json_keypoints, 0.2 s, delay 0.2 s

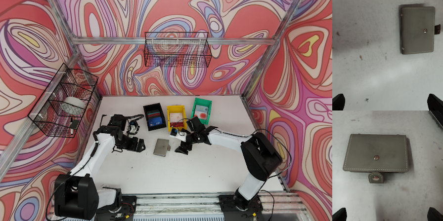R 294 -12 64, 15 63 -76, 98 -22 1, 91. L 247 216 123, 19 -36 -91, -29 -91 30, 91. Camera -130 61 878, 64 -1 -77, -1 -100 0
{"right": {"points": [275.8, -86.9, 155.8, 239.7, 0.7, 63.6, 347.9, -23.9, 64.6]}, "left": {"points": [223.8, 258.7, 232.4, 230.8, 165.2, 139.2, 262.6, 266.3, 106.2]}}

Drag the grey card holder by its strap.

{"right": {"points": [270.5, -76.5, 143.6, 232.0, 12.2, 53.4, 340.4, -11.9, 51.9]}, "left": {"points": [223.8, 258.7, 232.5, 230.8, 165.2, 139.3, 262.6, 266.3, 106.3]}}
